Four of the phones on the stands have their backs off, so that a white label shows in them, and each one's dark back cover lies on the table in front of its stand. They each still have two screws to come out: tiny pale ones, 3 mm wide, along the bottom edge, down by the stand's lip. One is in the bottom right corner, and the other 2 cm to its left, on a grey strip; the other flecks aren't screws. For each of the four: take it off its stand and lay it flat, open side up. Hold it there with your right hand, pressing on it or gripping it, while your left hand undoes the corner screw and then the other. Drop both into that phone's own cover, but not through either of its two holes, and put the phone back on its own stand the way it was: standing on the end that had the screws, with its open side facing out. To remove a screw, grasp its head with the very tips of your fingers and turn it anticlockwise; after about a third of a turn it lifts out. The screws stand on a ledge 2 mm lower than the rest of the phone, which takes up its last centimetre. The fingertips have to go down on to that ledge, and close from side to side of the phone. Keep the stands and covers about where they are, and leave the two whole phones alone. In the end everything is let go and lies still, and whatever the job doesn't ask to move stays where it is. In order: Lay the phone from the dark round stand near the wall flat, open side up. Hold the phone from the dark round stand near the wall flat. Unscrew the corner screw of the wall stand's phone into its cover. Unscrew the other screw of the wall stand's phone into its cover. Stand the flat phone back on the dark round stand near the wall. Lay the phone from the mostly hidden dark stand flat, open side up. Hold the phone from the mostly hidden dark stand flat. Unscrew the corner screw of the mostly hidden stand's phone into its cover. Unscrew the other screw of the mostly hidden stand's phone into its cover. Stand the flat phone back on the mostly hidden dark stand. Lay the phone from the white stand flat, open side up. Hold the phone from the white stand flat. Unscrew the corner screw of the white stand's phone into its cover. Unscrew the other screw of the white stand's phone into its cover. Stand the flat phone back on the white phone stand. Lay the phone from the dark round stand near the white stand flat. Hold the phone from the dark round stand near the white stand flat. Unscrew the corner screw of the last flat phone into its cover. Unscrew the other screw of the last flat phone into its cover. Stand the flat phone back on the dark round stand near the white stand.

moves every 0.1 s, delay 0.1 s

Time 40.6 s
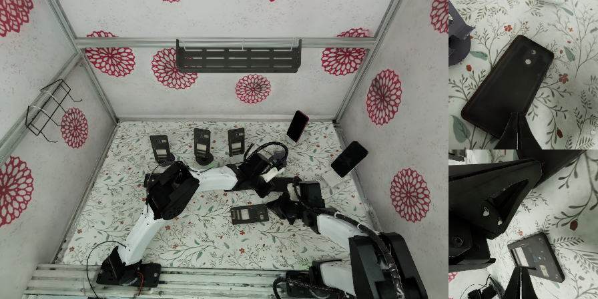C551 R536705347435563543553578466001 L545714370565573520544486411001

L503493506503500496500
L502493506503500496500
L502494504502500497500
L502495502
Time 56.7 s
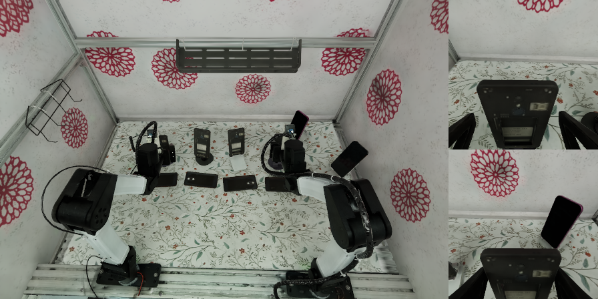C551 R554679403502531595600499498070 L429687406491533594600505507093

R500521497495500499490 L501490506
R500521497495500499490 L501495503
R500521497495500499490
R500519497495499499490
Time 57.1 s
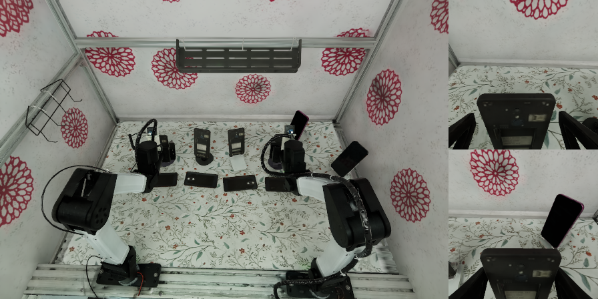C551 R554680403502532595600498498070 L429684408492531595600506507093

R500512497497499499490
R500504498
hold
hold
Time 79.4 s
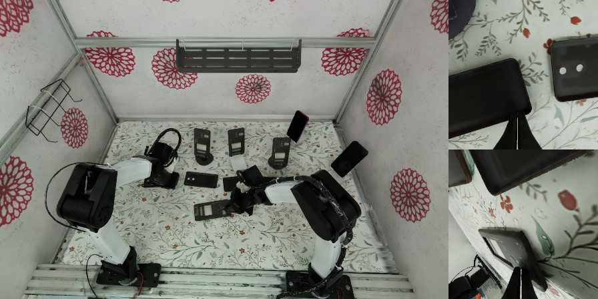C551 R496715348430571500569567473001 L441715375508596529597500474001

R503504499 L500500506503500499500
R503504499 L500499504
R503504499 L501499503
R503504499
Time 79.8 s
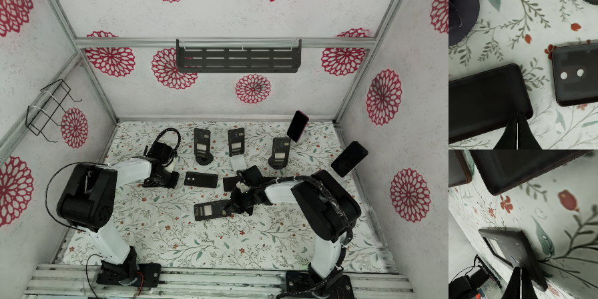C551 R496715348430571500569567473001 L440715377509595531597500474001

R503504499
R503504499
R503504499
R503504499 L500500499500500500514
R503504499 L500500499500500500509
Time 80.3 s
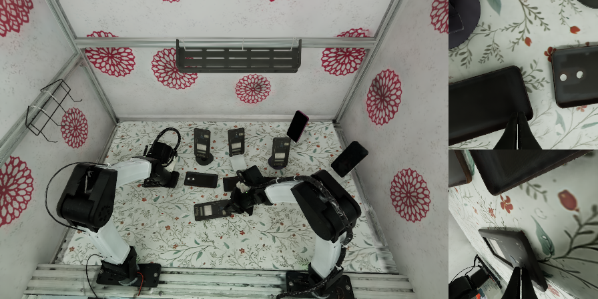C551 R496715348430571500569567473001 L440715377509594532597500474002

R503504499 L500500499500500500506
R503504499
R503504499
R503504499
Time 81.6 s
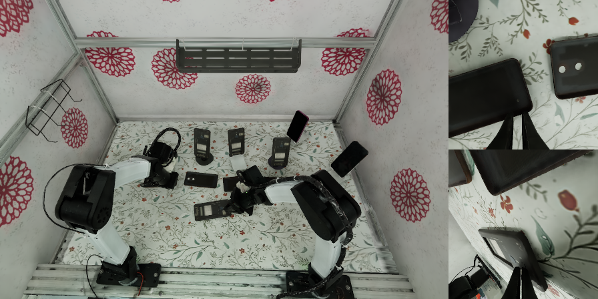C551 R496715348430571500569567473001 L440713375508595529596501471010

R503504499 L525485472495534509500
R503504499 L529492463492540511500
R503504499 L533494456491545512500
R503504499 L535493452491548512500
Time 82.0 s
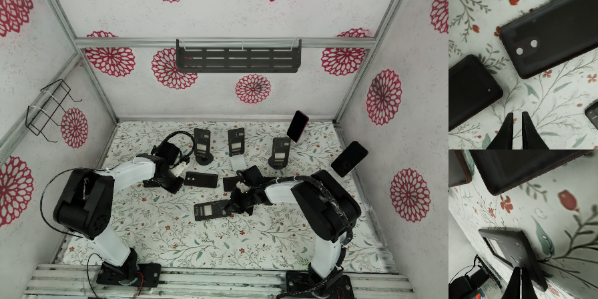C551 R496715348430571500569567473001 L448710367509597521581505441010

R503504499 L534492453491547512500
R503504499 L531492454491545512500
R503504499 L525493461492538511500
R503504499 L520496465492533510500
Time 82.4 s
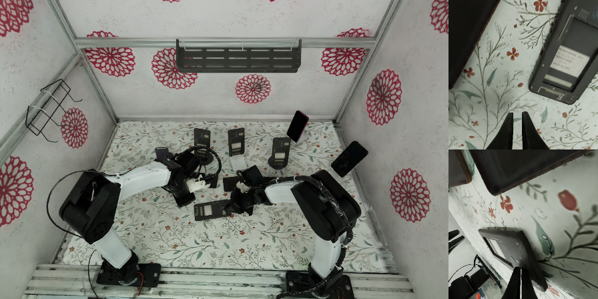C551 R496715348430571500569567473001 L461710352506599508543505410010

R503504499 L513504475493524509500
R503504499 L510509482495517508500
R503504499 L505510491498510506500
R503504499 L503510497500506504500
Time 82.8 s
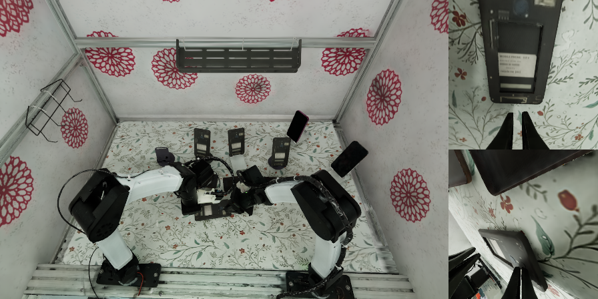C551 R496715348430571500569567473001 L467712344501600501518501402010

R503504499 L500507501501503502500
R503504499 L498508501
R503504499 L496507498499501503500
R503504499 L496505497499501504500
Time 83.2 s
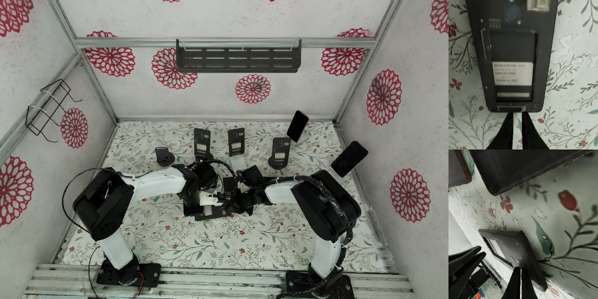C551 R496715348430571500569567473001 L468714345501600503515502401010

R503504499 L496504497499500503500
R503504499 L496503497499500503500
R503504499 L496502497499500503500
R503504499 L495502497499500503500
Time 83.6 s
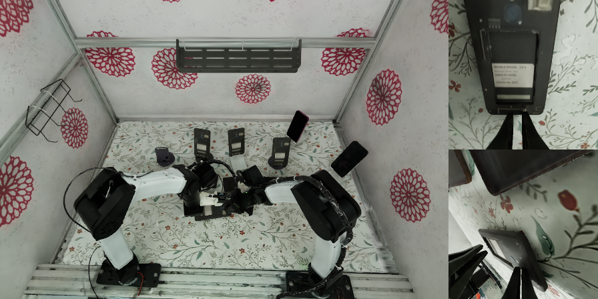C551 R496715348430571500569567473001 L468714345501600503515503401010

R503504499 L495502497498500503500
R503504499 L496502496498500503500
R503504499 L497501497
R503504499 L498499498
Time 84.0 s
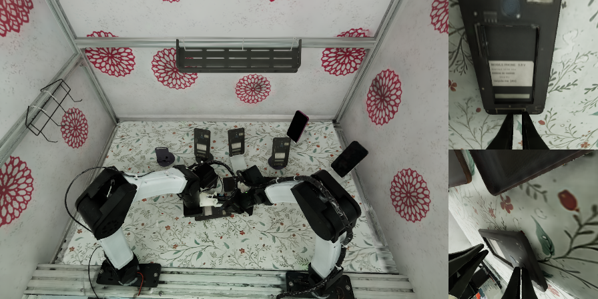C551 R496715348430571500569567473001 L467715344499600502515502401010

R503504499
R503504499 L501498501
R503504499 L501498502
R503504499 L502498502
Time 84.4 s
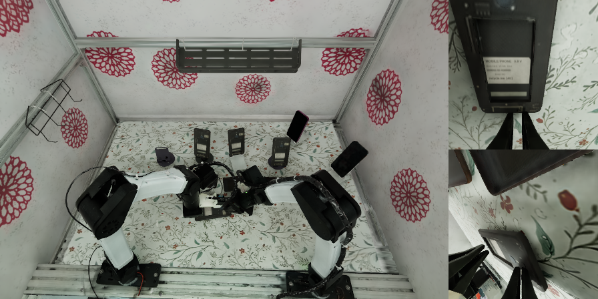C551 R496715348430571500569567473001 L467715343497600501515501401010

R503504499 L502498502
R503504499 L502498502
R503504499 L502498502
R503504499 L502498502
R503504499 L502499502
R503504499
R503504499
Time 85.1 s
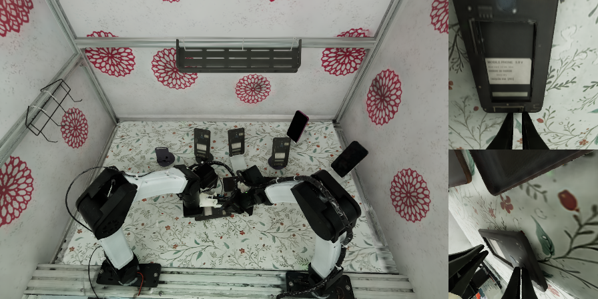C551 R496715348430571500569567473001 L467715344497600501515501401010

R503504499
R503504499 L500501501
R503504499 L500502501
R503504499 L500503501
R503504499 L500505500500500501500
R503504499 L499505500
R503504499 L498506499
R503504499 L499506499499500501500
R503504499 L499506499
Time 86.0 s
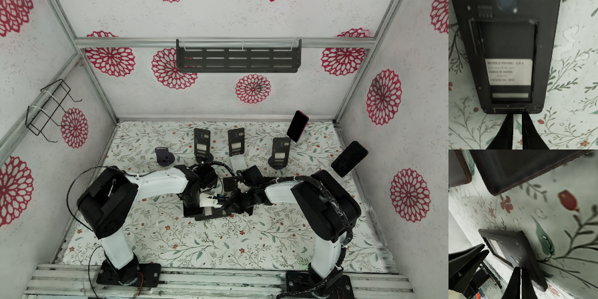C551 R496715348430571500569567473001 L467715344497600501515501401010

R503504499 L498506499
R503504499 L499504499
R503504499 L499503499
R503504499 L499503499
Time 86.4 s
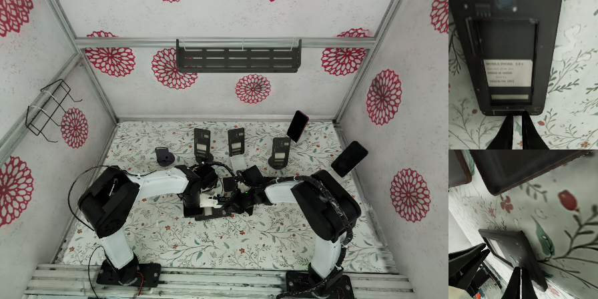C551 R496715348430571500569567473001 L467716344497600501515501401010

R503504499 L499503499
R503504499 L498503499
R503504499 L498503499
R503504499 L498502498
R503504499 L498502498
R503504499 L498502498
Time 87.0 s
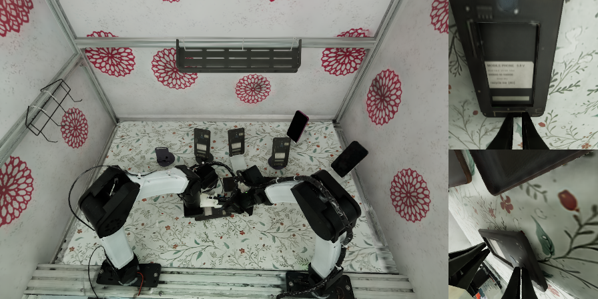C551 R496715348430571500569567473001 L467716344497600501515501401010

R503504499 L498502498
R503504499 L498502498
R503504499 L499501499
R503504499
R503504499
R503504499 L499500499500500501490
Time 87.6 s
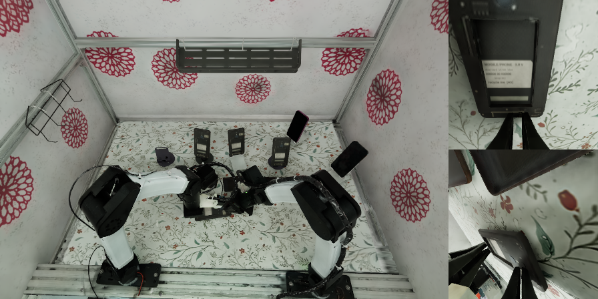C551 R496715348430571500569567473001 L467717344497600500515501401010

R503504499 L499500499500500501490
R503504499
R503504499
R503504499
R503504499
R503504499
R503504499
R503504499
R503504499
R503504499 L500500500500486500500
R503504499 L500500500500471500500
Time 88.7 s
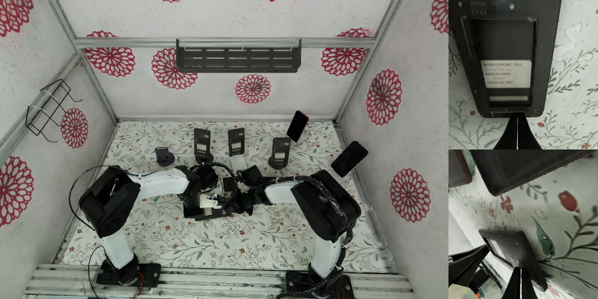C551 R496715348430571500569567473001 L467717344496600500514501401001

R503504499 L500500500500454500500
R503504499 L500500500500442500500
R503504499 L501500500500434500500
R503504499 L502500500500429500500
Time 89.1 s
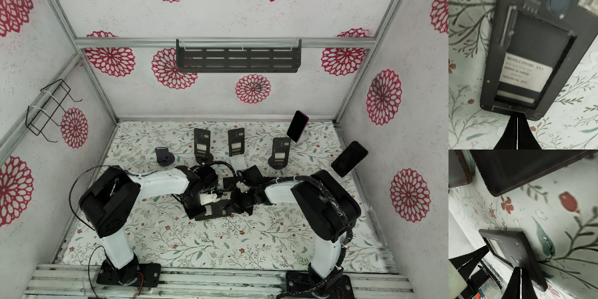C551 R496715348430571500569567473001 L467717343496600500552502415001

R503504498 L502500500500428500500
R504504498 L502500501500427500500
R504504498 L502499501500427500500
R504504498 L502498500499428500500
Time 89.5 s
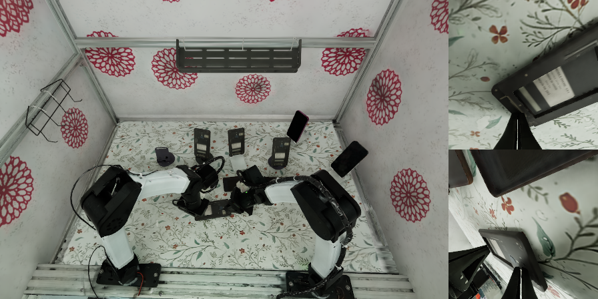C551 R496715348430571500569568473001 L467717343496600498594503465001

R503504498 L502498500499430499500
R503504498 L502498500499433499500
R503504498 L501498500499440499500
R504504498 L501498500498446498500
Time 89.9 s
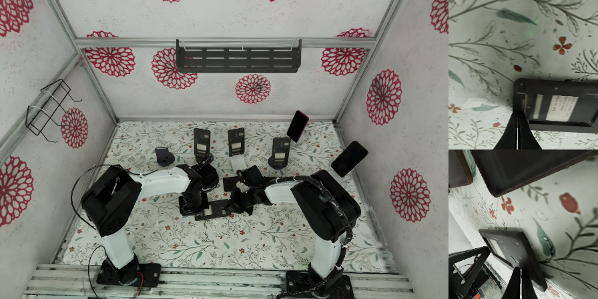C551 R496715348430571500569568473001 L468716343497600498596504528001

R504504498 L501496500498461498500
R503504498 L500494500498474498500
R503504498 L500486500498487498500
R504504498 L499478500498495497500
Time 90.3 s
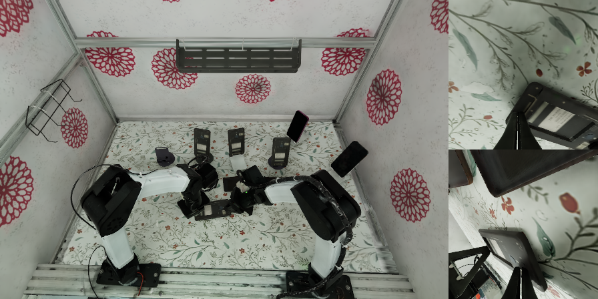C551 R496715348430571500569568473001 L469716343498600497580503559001

R503504498 L493473506500506498500
R503504498 L486471513503515498500
R504498498 L481474530510529499500
R504492498 L478478544516540499500
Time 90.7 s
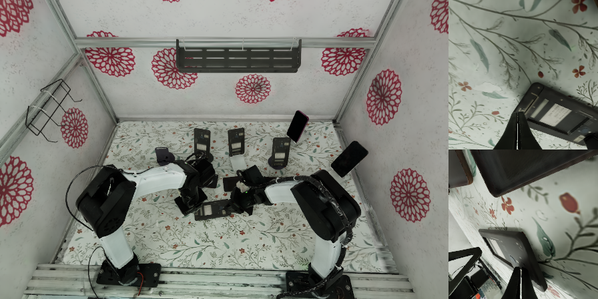C551 R496715348430571500569568473001 L465712345498600497583503556001

R505481501500500499500 L471480558521549500500
R505470504502499500500 L465481568526556501500
R508462516508499499500 L461483567526554503500
R508454530514499499500 L462484563526550504500
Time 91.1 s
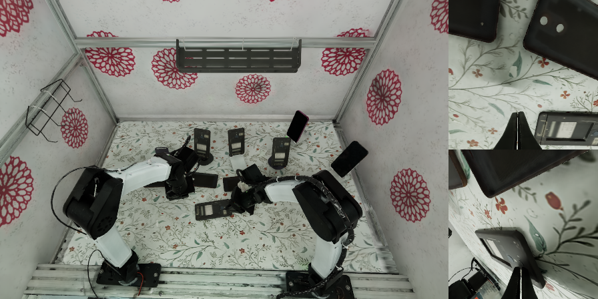C551 R499715348434576500572563471001 L454709360500599512598498519001

R509446551521499499500 L470486555523541503500
R511442562525498498500 L476488547520533501500
R513440570527498497500 L486494536516523498500
R514441572527498495500 L494500527512516496500
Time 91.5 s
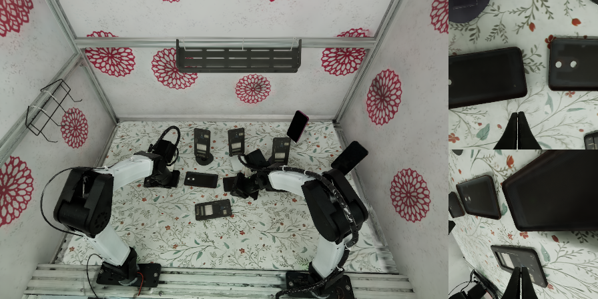C551 R503705364441579515576561479001 L440710373502596526599502485001

R512447569523497494500 L501505517508510496500
R510453565519496494500 L504508511505506496500
R506459555514496495500 L505507509504504496500
R504461548512496497500 L505504509504503496500
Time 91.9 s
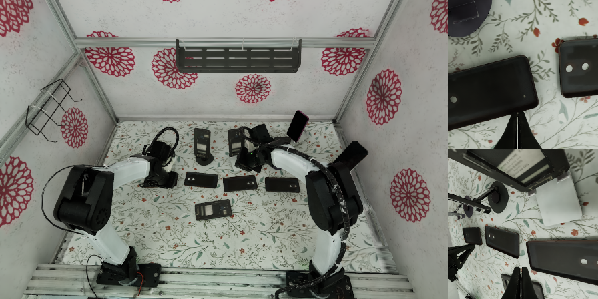C551 R508692387448579532582557491001 L438713375505596528597502477001

R501464536510496498500 L505501511505502496500
R500467529508496500500 L504499511505502496500
R500471520507496501500 L504497511505501496500
R499473516506496502500 L504496510505501496500
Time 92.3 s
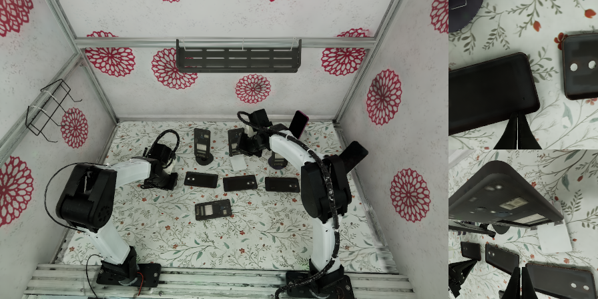C551 R510687399453580538585552496001 L438716374505596528597502476001

R497476509505496503500 L505494510505501496500
R495477507505496505500 L504494510504501496500
R494477504505497506500 L504494510504501496500
R493476505506497506500 L504494510504501496500
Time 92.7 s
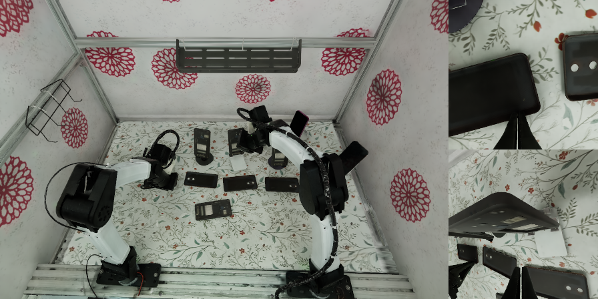C551 R511687401455581537587549496001 L438716375505596528597502476001

R493476505506497506500 L504494509504501497500
R493476505506497506500 L504495507503501498500
R493476505506497506500 L503496506503501498500
R494478505505498506500 L501496504
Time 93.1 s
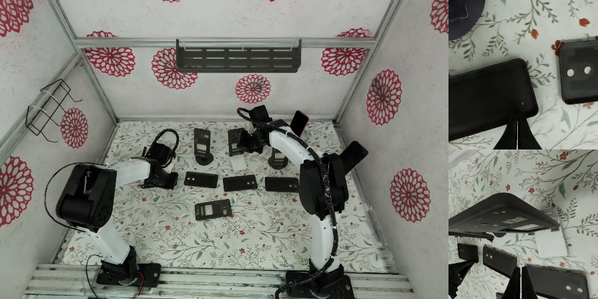C551 R511687401455581537587550497001 L439716376508595530597500476001

R495481504505498505500 L501497503
R497485502504499503500 L500498501
R498488500503499502500 L500498500
R499490500
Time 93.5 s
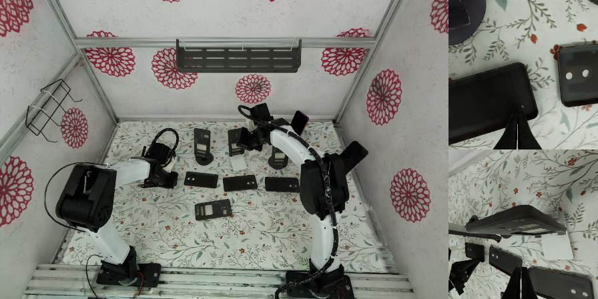C551 R509683403451578539585553500001 L439715377509595532597499476001

R500493500
R500498500
hold
hold
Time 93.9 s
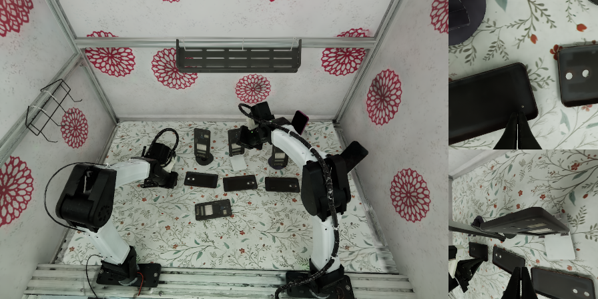C551 R509681403450577540584554501001 L439715377509594532597499475001

hold
hold
hold
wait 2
L500501499499500500540
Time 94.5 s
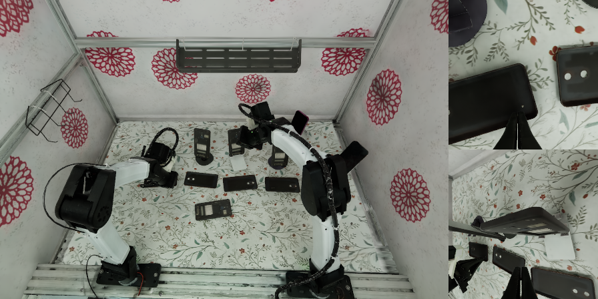C551 R509681403450577540584554501001 L439715377509594532597499475001

L500501499499500500540
L500501499499500500540
L500501499499500501540
L500501499499500501540
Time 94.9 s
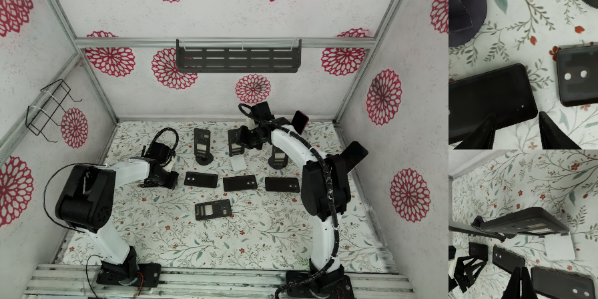C551 R509681403450577540584554501001 L439715377509594532597499475057

L500501499499500500526
L500501500499500500510
hold
hold
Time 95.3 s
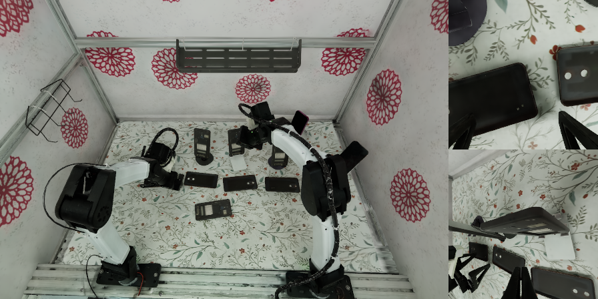C551 R509681403450577540584554501001 L439715377509594532597499475092

hold
hold
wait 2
L500493501
L500487501
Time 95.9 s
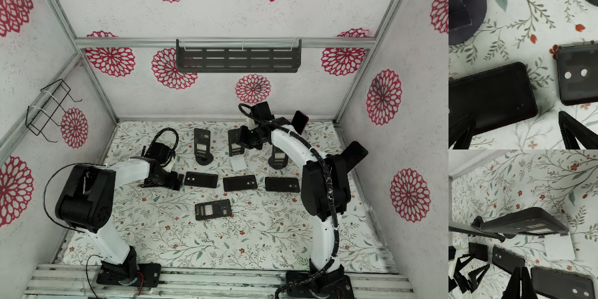C551 R509681403450577540584554501001 L439715377509595532597499475092

L505481498499503501500
L509476495499507502500
L521479486497516505500
L533483479495524508500
